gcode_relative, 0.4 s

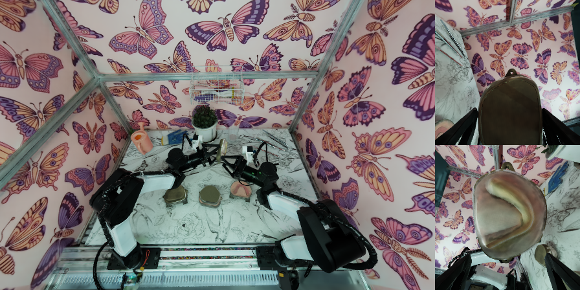R 322 -78 231, 49 87 6, 24 -7 -97, 95. L 378 -50 240, 32 -94 14, -24 7 97, 84. Camera -49 -48 798, 64 0 -77, -1 -100 -1

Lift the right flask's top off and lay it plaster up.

T1 G91 G1 X7.7 Y12.5 Z1.9
T2 G91 G1 X0.3 Y-0.1 Z1.4 A-0.2 B-0.3 C0.0 S59.7
